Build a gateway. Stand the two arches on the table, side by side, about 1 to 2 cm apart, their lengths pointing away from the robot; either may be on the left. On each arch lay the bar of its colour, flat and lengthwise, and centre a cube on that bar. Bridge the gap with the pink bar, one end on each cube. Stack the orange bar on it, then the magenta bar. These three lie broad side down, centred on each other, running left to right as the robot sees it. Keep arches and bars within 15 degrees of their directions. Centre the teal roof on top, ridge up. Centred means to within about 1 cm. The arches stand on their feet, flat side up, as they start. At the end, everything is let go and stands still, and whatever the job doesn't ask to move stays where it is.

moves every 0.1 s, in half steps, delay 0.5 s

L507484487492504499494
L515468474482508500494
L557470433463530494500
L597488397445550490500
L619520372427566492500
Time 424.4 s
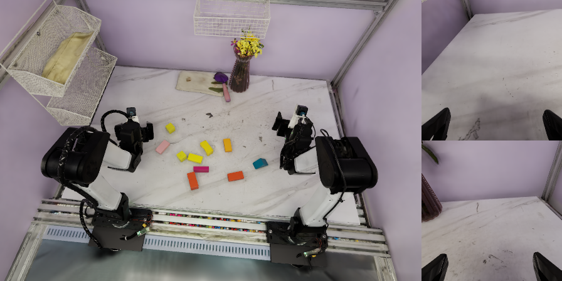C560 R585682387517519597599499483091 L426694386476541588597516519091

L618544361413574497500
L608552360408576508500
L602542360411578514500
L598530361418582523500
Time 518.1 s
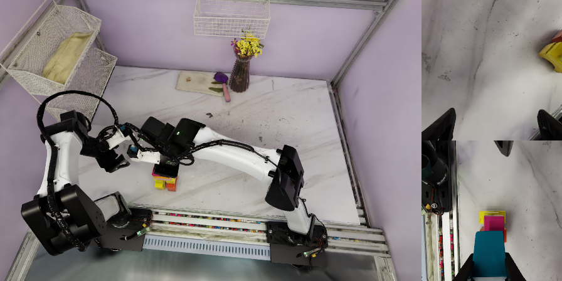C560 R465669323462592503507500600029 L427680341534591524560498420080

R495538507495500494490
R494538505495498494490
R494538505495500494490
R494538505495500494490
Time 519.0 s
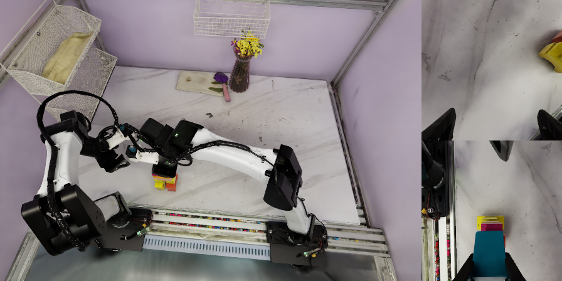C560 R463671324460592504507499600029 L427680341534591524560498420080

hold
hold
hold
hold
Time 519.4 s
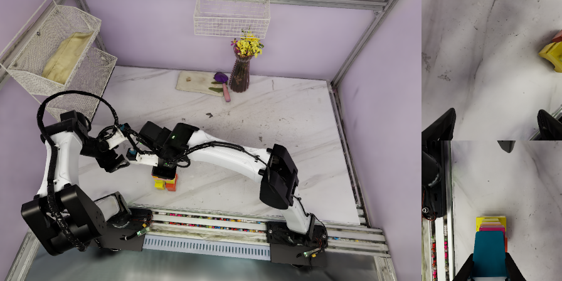C560 R463676324463593502506500600029 L427680341534591524560498420080

hold
R500500500500500498523
R502500500500500498523
R502500502500500498516
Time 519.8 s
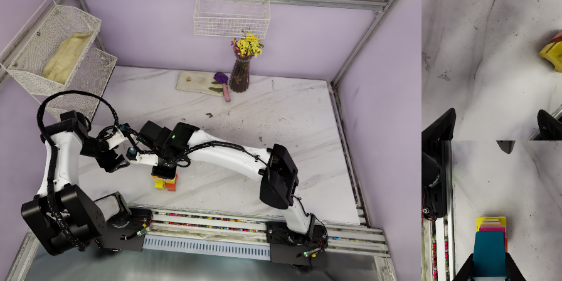C560 R463676324462593502506501600029 L427680341534591524560498420080

R500490500
R498486502
R498488500
R506462497500500500500
R512432495500500496500
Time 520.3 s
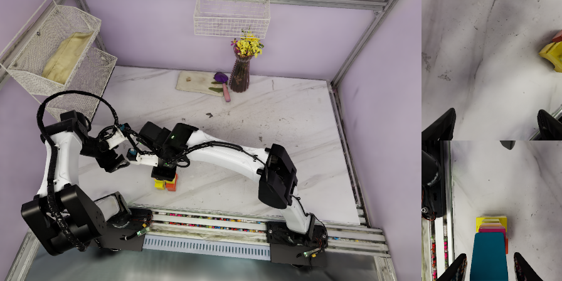C560 R463677324464593501506502600051 L427680341534591524560499420080

R535404486500500500500
R560402475502500502500
R610460456500500498500
R639492445
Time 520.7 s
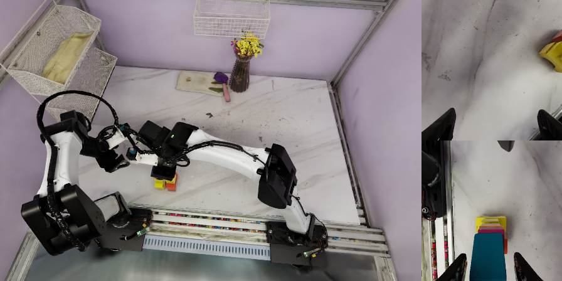C560 R463676324464593501506501600051 L427680341534591524560499420080

R635514447
R598516461505500508500
R542506483505500512500
R510502497505498510500
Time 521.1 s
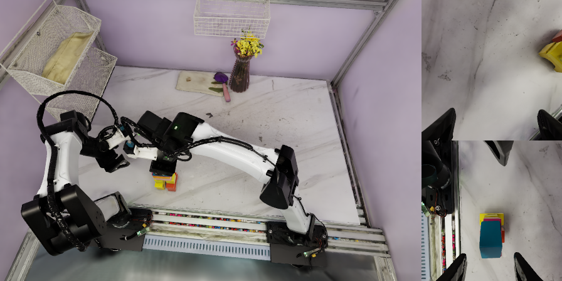C560 R466664322462593502506501600051 L427680341534591524560499420080

R492494505505500510500
R494494503503500508500
hold
hold
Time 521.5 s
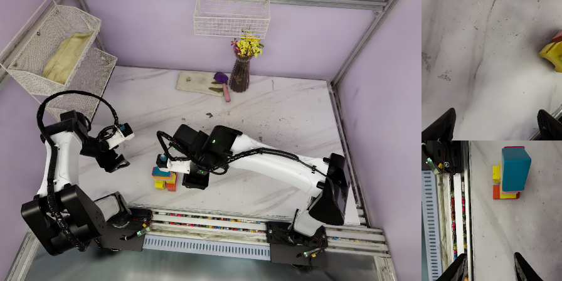C560 R489667313467594500507503600051 L427680341534591524560499420080

R502496500
R502494500
R500494498
hold
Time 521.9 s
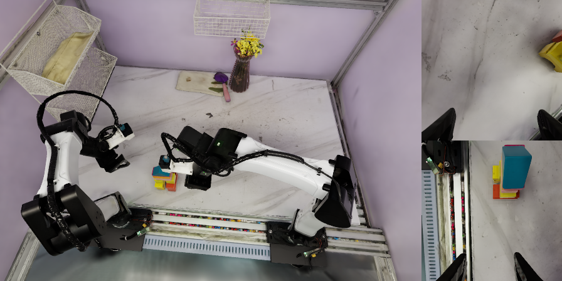C560 R489667313464593501506501600051 L427680341534591524560499420080

hold
hold
hold
hold
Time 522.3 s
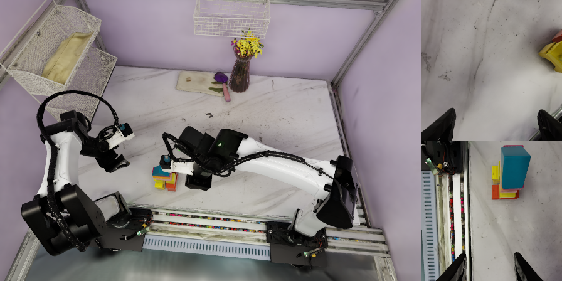C560 R489667313463593502507501600051 L427680341534591524560499420080

hold
hold
hold
hold
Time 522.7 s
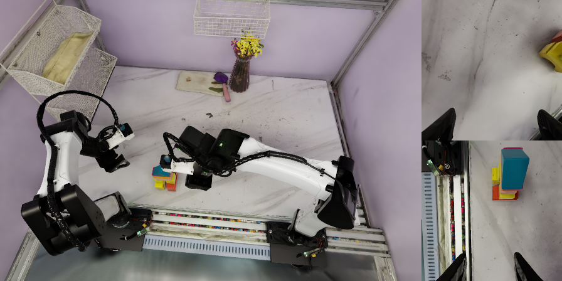C560 R489666313462593502506501600051 L427680341534591524560499420080

hold
hold
hold
hold
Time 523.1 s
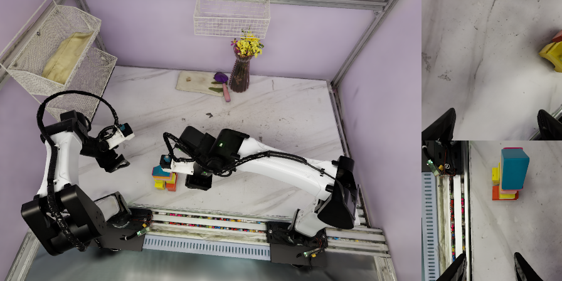C560 R489666313462593502506501600051 L427680341534591524560499420080

hold
hold
hold
hold
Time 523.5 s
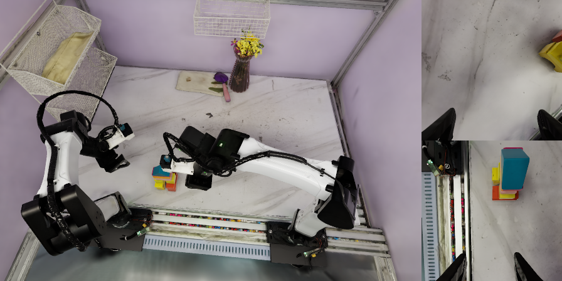C560 R489666313462593502506501600051 L427680341534591524560499420080

done
